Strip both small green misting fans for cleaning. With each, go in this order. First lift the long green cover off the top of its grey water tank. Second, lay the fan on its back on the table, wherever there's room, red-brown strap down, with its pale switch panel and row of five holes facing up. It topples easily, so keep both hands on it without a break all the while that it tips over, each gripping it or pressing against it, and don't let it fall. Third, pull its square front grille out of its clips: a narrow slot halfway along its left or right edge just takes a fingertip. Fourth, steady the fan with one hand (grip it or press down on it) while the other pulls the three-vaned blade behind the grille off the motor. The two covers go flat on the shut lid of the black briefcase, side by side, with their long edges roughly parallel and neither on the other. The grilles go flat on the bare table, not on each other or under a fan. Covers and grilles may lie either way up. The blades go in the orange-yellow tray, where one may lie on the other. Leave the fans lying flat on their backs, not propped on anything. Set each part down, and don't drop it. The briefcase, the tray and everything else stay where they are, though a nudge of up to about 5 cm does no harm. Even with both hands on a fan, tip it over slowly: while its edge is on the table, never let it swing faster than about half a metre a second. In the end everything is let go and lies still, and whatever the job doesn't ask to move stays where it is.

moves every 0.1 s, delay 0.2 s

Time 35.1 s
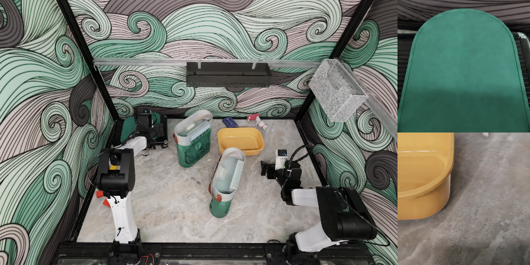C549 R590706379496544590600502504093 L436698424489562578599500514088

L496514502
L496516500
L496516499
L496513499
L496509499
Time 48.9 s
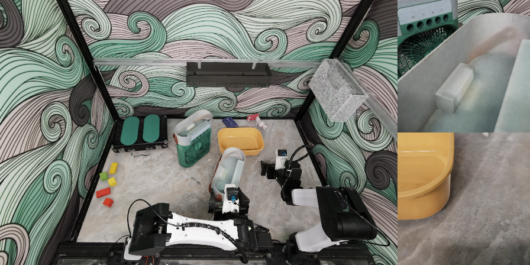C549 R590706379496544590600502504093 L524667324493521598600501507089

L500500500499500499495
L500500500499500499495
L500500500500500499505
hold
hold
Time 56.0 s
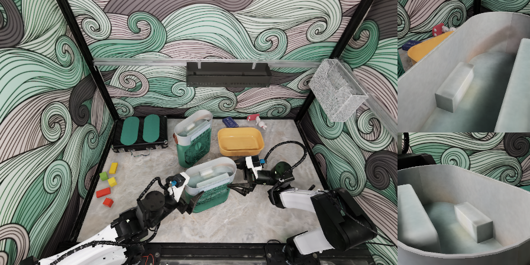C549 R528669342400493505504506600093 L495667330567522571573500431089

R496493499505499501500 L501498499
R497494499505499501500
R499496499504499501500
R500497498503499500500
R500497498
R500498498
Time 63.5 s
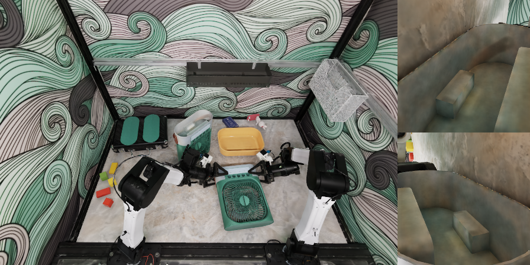C549 R562708360408539499539592509087 L528709357591541501541409505088

R501509479493494498500 L504507481493505500500
R501509479493494498500 L504506481493505500500
R501509479493494498500 L504506482493505500500
R501509480493494498500 L503506482493505500500
R500508481493494498500 L503505483494505500500
R500506482494494498500 L502504484494504500500
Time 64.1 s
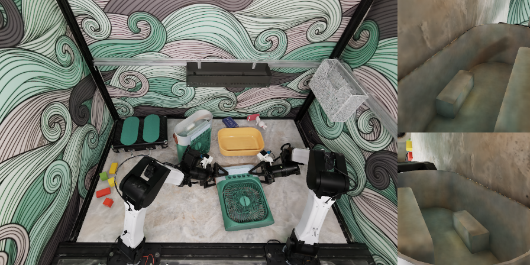C549 R563709359408539499539592508087 L528709356591541500541409506088

R499506483495495498500 L502504484495504500500
R499506483495495498500 L502504485495504500500
R499506483495495498500 L502504485495504500500
R499506483495495498500 L502504485495504500500
R499506483495495498500 L502504485495504500500
R499506483495495499500 L502504485495504500500
R499506483495495499500 L502504485495504500500
R499506483495495498500 L502504485495504500500
R499506483495495498500 L502504486495504500500
R499506484495495498500 L502504486495504500500
R499506484495495498500 L502503486495504500500
R500503490497497499514 L501504491497502500500
R501499496499499499507 L500504497499501500500
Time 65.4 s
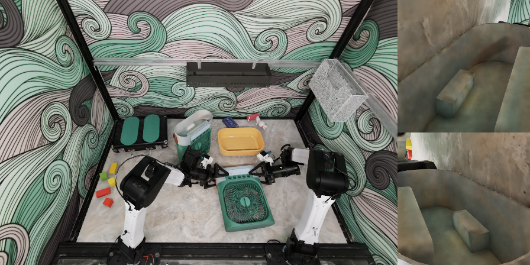C549 R563709359408539498539592508086 L529709356591541500541409506088

R501499496497499499506 L500504497
R504498495494501500500 L498503498
R506497494493502500500 L497504497
R507497494492502500500 L497504497
R513496495492502500500 L497504497
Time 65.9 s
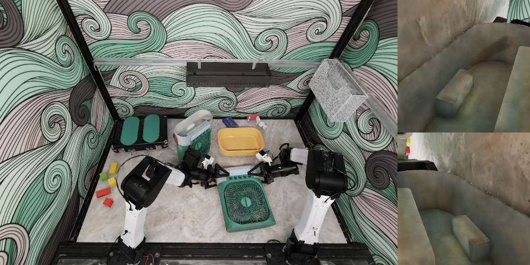C549 R562710360408540498539591514093 L529709355592540499540409506088

R518495496492502500500 L497504497
R524490497492502500500 L497504497
R528487495490502500500 L497505496498501502500
R527477486487502495500 L497504497
R523470477485501489500 L497503497
R517473473484500488500 L497503497
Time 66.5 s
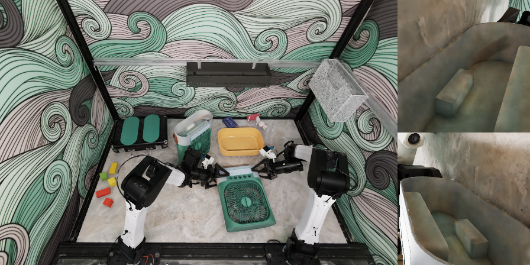C549 R567705364408539502539590520093 L530709355592540499540409506088

R514475468486501482500 L497503497
R512483463485502477500 L497503498
R506489452483504473500 L497503498
R501492445483504470500 L497503499
R504500455484505476500 L498503499
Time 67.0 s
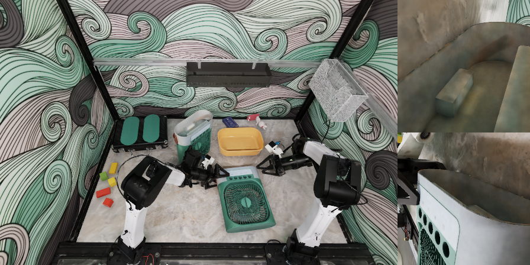C549 R569693358416555501554581522093 L530709355592540498540408506088

R505504457484507477500 L498503499
R505508455484508477500 L498503499
R504508453484508477500 L498503500
R503504453487507475500 L498503500
R506506457488509475500 L498503500
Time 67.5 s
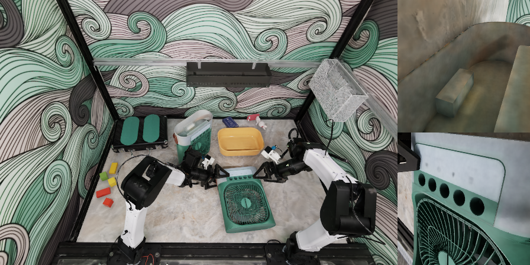C549 R563689343431572499571567522093 L530709355592540497540408505088

R507510458487510475500 L498503500
R513511469487511480500 L499503500
R515511474488511481500 L499503500
R516513475488511482500 L499503500
R514512473489510482500 L499503500
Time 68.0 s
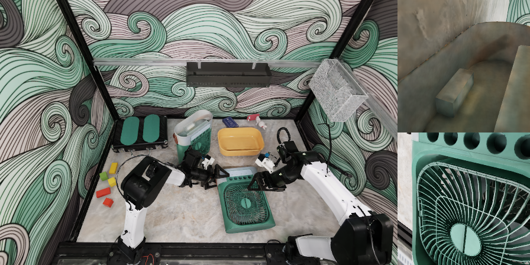C549 R559687333444583499581554521093 L529709354592540497540409505088

R515510475490510483500 L499503500
R517510478490510484500 L499503500
R518511479490510485500 L499503500
R518511480490510485500 L499503500
R518510480491510485500 L499503500
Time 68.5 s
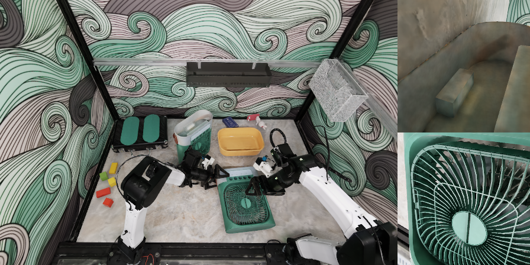C549 R557687328452588499586547520093 L529709354592540497540409505088

R518510481492509485500 L498503501
R520510484492509487500 L499502500
R521510487492509488500 L499502500
R522510489492509489500 L499502499
R521510489492509489500 L499502500
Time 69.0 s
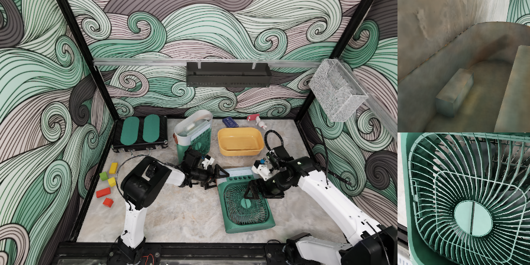C549 R556686326456590499588543520093 L529709354592540497540409506088

R521510489492508489500 L500502500
R520510489492508489500 L500502499
R518509490493507491500 L500502499
R514506493495505493500 L499502500
R509503496498503496500 L499502500
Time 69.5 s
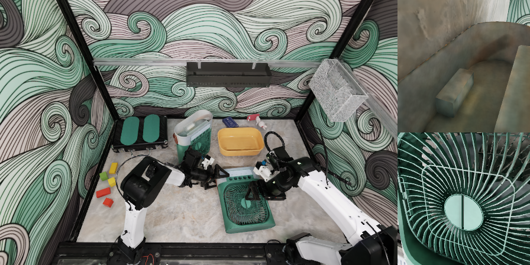C549 R558688324461592496591539514093 L529709354591540497540409506088

R504501499 L500502500
L500502499
L500502499
hold
hold
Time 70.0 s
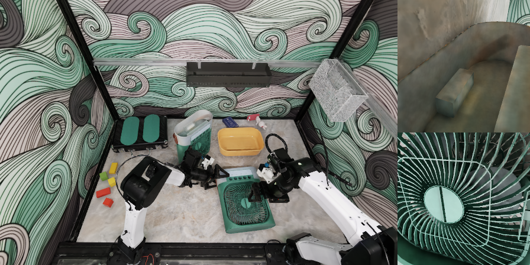C549 R561689323465594496593535511093 L529709354592540498540409506088

R496508505506499502500
R493514509511499503500
R493513510511499503500
R492510513510500502500
R493510514507500502500
R494511511505500501500
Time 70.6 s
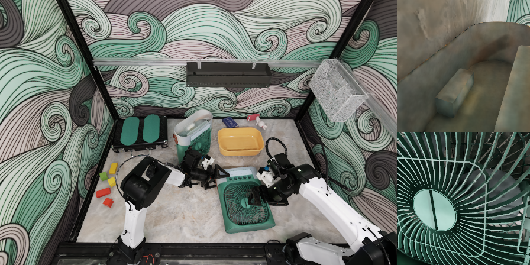C549 R561694323464593501593536512093 L529709354592540498540409506088

R495510509504499501500
R495508509504499501500
R495508508503499501500
R495508507
R495509507
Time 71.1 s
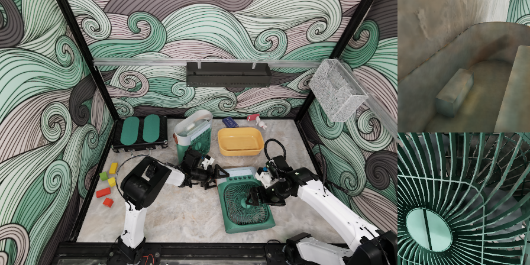C549 R560698324463593503592536513093 L529709354592540498540409506088

R494509506
R495507506
R496505505
R497503504
R497503504
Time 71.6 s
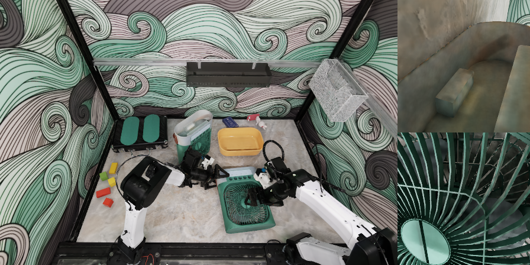C549 R559700325463593504592536513093 L529709354592540498540409506088

R498503504
R498503504
R498502503
R499501502
hold
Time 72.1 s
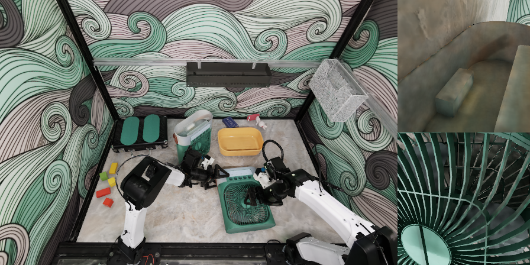C549 R559701325463593504592536514093 L529709354592540498540409506088

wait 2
R498502500
R496505500
R494507500
R493507500
R495503500500501502500
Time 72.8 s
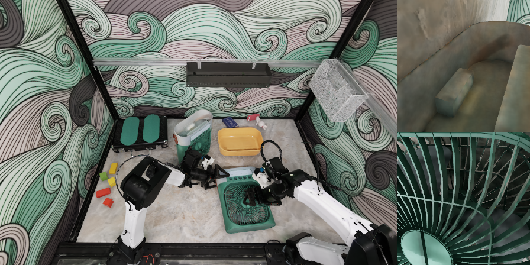C549 R558702325463593505592536515093 L529709354592540498540409506088

R496500500499501504500
R497496500499500510500
R496492500498499514500
R496488498498497521500
R497485497498494525500
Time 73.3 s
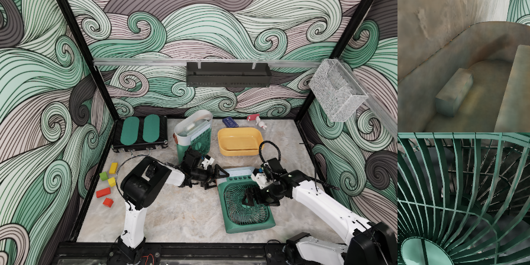C549 R557702326459591504591540512093 L529709354592540498540409506088

R498483496501494528500
R498482494503494529500
R498483493505495529500
R499482493506497529500
R499483492507499528500
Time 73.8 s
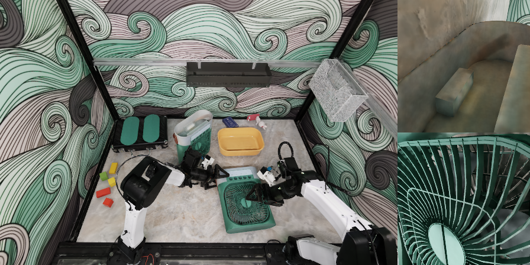C549 R558697327433574504574567509093 L529709354592540498540409506088

R500483492507500528500
R500484492507502528500
R500484493507504529500
R498487493505503521500
R496491493503500513500
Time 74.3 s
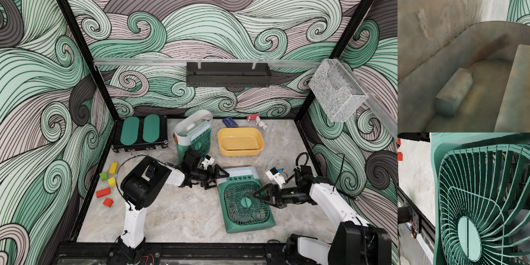C549 R561693327413547515549587511093 L529709354592540498540409506088

R495494493501498507500
R496495494500499505500
R496495495499499505500
R497495495499500504500
R497495496499500504500
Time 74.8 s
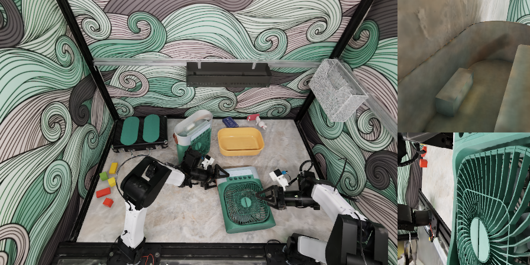C549 R560692326409539517541590514093 L529709354592540498540409506088

R498496497499500503500
R499496499
R499496500
R499496501
R500497501
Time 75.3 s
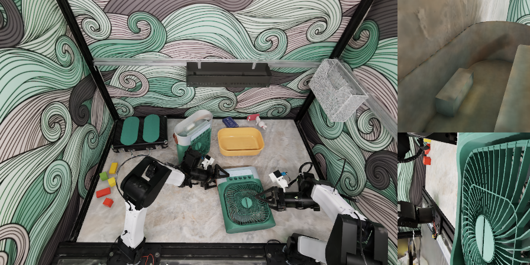C549 R560691325409537515539591513093 L529709354592540498540409506088

R500498501
R500498501
hold
hold
hold
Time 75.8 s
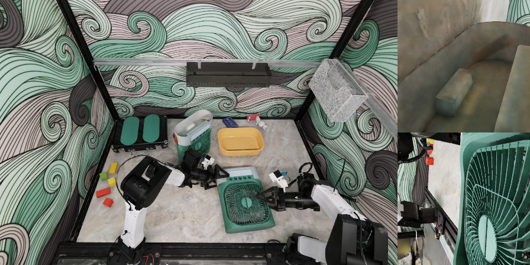C549 R560691325408536516538591513093 L529709354592540498540409506088

hold
R501499501500500500494
R501499501500500500494
R500499501500500500488
R500500501501500500488
R500500501501500500488
R501500502501500499488
R501500501501500499488
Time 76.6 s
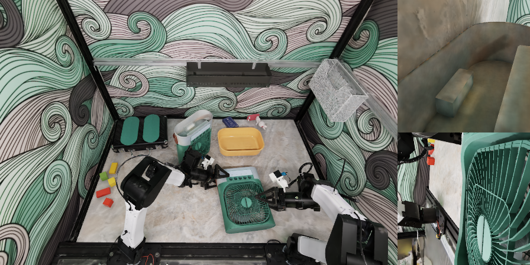C549 R559690325408536516538592513075 L529709354592540498540409505088

R501500501501500499488
R501501501501500499488
R500501501500500499488
R500501501500500499488
R500501501500500499488
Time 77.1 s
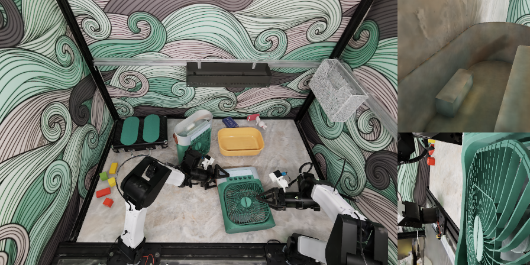C549 R559690325408536516538592513053 L529709354592540498540409505088

R501501501501500499488
R501501501500500499488
R501501501500500499488
R500501500500500499488
R500501500500500500488
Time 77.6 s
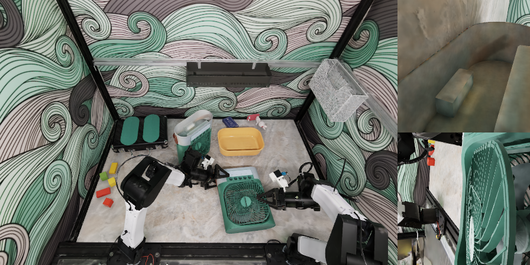C549 R560690325408536516538592513031 L529709354592540498540409505088

R500501500500500500488
R500501499500500500488
R500501499499500500490
R500501499499500500492
R500501499499500500495
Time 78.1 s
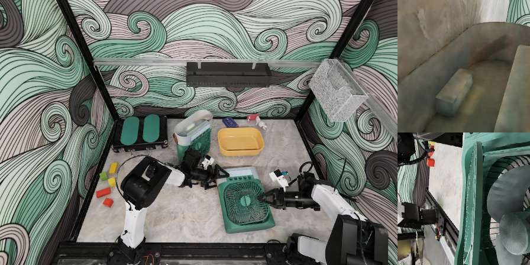C549 R560690325408536516538591514009 L529709354592540498540409505088

R500501499499500500495
hold
hold
R506486498499500500504
R512471497
R511473498
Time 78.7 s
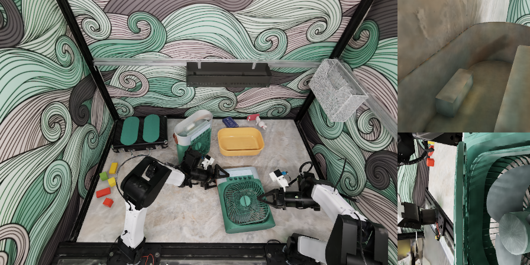C549 R560690325408536516538591513004 L529709354592540498540409505088

R504483494
R498495490497497501500
R498499492498498501500
R499499495
R499499496
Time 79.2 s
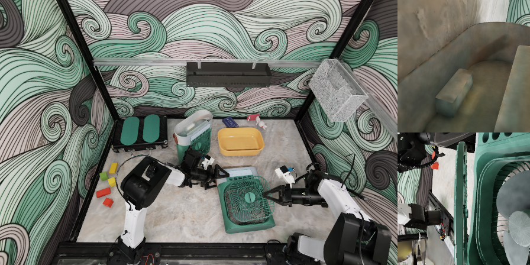C549 R563683326409536517539591514004 L529709354592540498540409505088

R499499497
R499500498
hold
hold
hold
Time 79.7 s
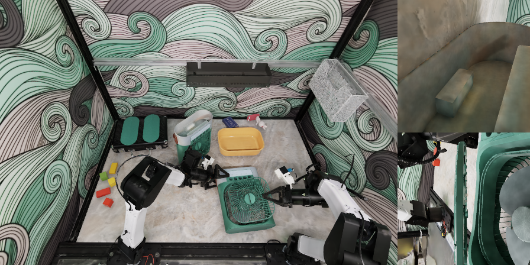C549 R563683325408536516538591514004 L529709354592540498540409505088

R509492505499507500500
R518483509498514500500
R526479513498520500500
R529479514498522500500
R530484513496523501500
R532489513495523502500
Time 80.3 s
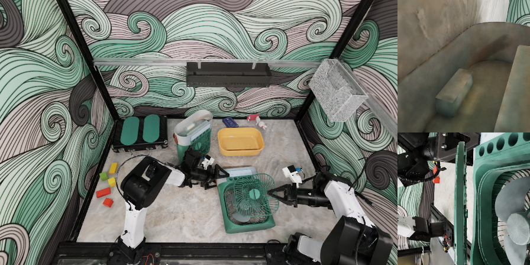C549 R570679328413536532541591507004 L529709354592540498540409505088

R535492515496523502500
R538495516496523501500
R542499516497523500500
R545502517499523499500
R533502514500516498500
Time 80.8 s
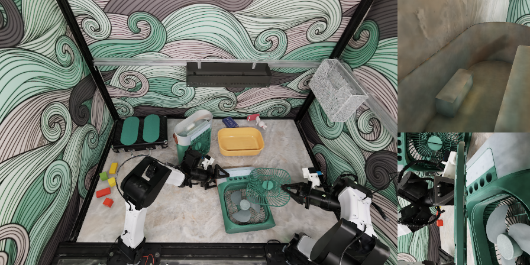C549 R583677333426537555537592488004 L529709354592540498540409505088

R533506513500516498500
R536511513499517499500
R531510511500515499500
R531518509499516499500
R532523509498518499500
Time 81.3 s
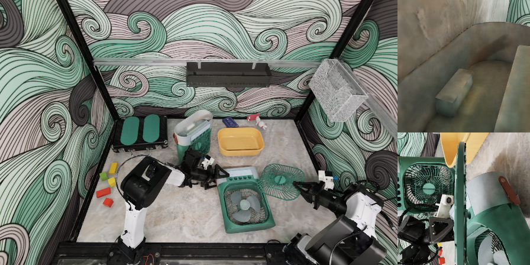C549 R596679337441538571533592478004 L529709354592540498540409505088

R534532508497522498500
R534533508497523495500
R527522508498518494500
R526518509500516494500
R525516510501514494500
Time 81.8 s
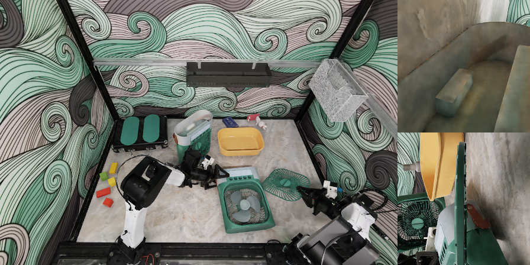C549 R603692337456543579525590464005 L529709354592540498540409505088

R522518508501513495500
R521514507501512494500
R520509508502511493500
R518504507503509493500
R516503507503507494500
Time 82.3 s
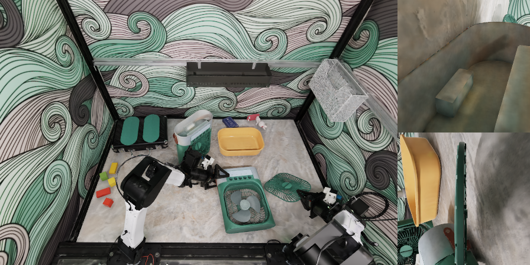C549 R607700337468547582521588458005 L529709354592540498540409505088

R514502506504505495500
R512504506503504495500
R510505505503503495500
R510504505503503495500
R510501505503503495500
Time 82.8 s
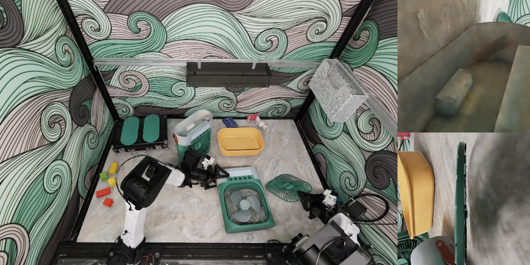C549 R608703338472547584520588457005 L529709354592540498540409505088

R509498505503503495500
R509498505503502496500
R508498504503502496500
R508497504503502496500
R507497504502502496500
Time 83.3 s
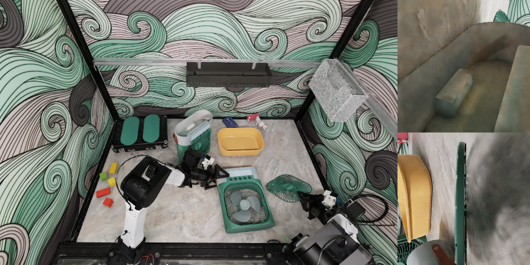C549 R609704338473547584520588458005 L529709354592540498540409505088

R506497503502501497500
R505497502502501497500
R504498502
R502498501
hold
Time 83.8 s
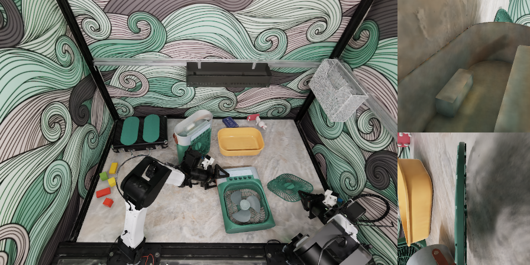C549 R610704339475546585522588459005 L529709354592540498540409505088

hold
hold
hold
R499509500500500500540
R499517500500500500540
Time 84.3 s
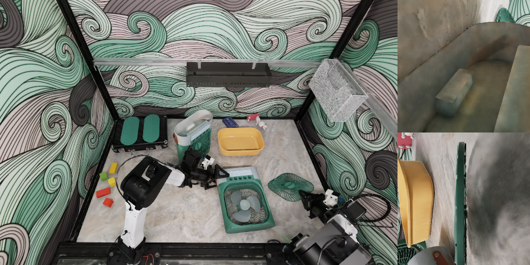C549 R611703339476546586523588459004 L529709354592540498540409505088

R499524500500500501540
R501525501500500500519
R503515502501500498512
R505505503502500497500
R513499490502500497500
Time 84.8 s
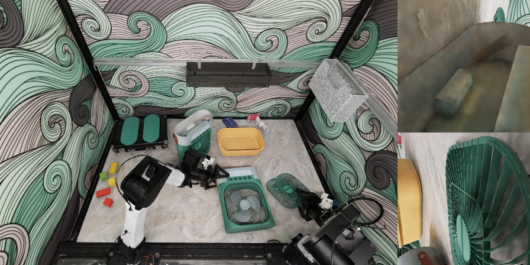C549 R609712338475546585520588458061 L529709354592540498540409505088

R518499476
R513498477
R492482486499489495500
R472469493497483492500
R462466496495481489500
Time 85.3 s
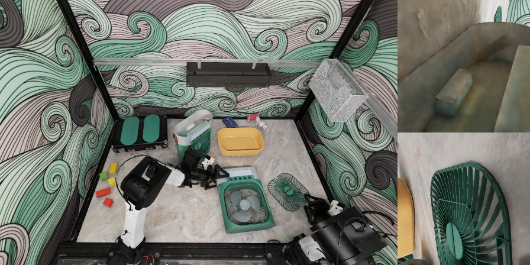C549 R618712332481548585522587456061 L529709354592540498540409505088

R457473497492482488500
R452487495488483489500
R454493493486485489500
R459495492486487489500
R463495492486489488500
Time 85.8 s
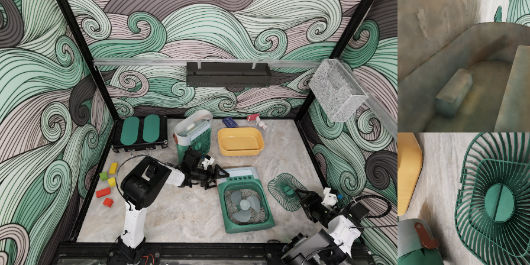C549 R602700333472556578553577463061 L529709354592540498540409505088

R467495492486489488500
R470494492486490487500
R474495492485491486500
R476494493486491485500
R479493494487492484500
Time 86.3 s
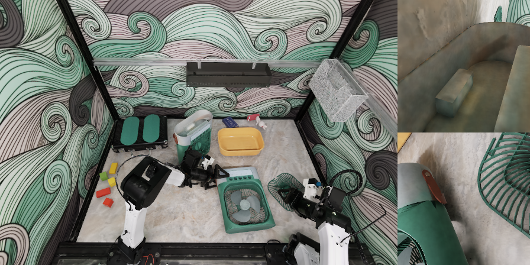C549 R585697331465570562574561472061 L529709354592540498540409505088

R481493496487493483500
R481494497488493482500
R481494498489493482500
R481494498490492481500
R481493498492492481500
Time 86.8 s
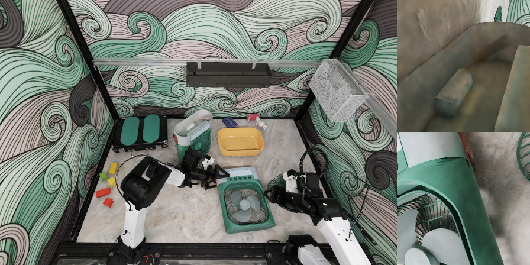C549 R572693329468584544589542485061 L529709354592540498540409505088

R479493497493491480500
R479493496493491480500
R480494496494491481500
R484493496495493483500
R488494496496494485500
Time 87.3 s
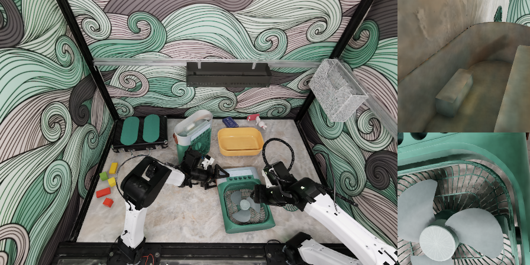C549 R559692328479594529598521500061 L529709354592540498540409505088

R492495496497495486500
R495496497497496488500
R497496497498497490500
R498496498498498491500
R498496498499498491500
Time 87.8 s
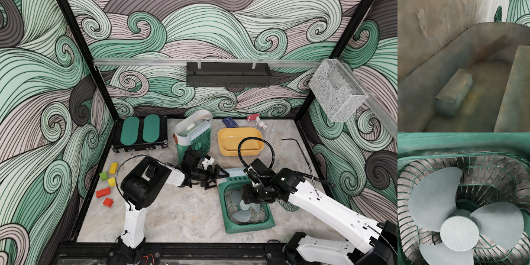C549 R552690327488597523599510510061 L529709354592540498540409505088

R497496498499497491500
R497497498499497492500
R499497499499498493500
R502497499499499494500
R504497500500500494500
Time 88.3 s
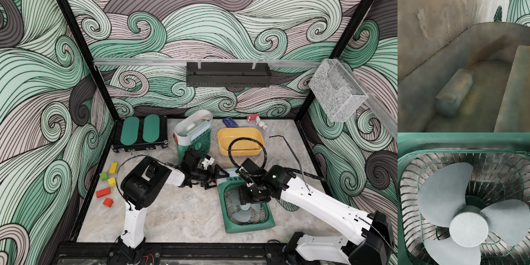C549 R549690326492598520599505514061 L529709354592540498540409505088

R505497500500500495500
R505498500500500495500
R505498500500500495500
R504498500501500496500
R503499500
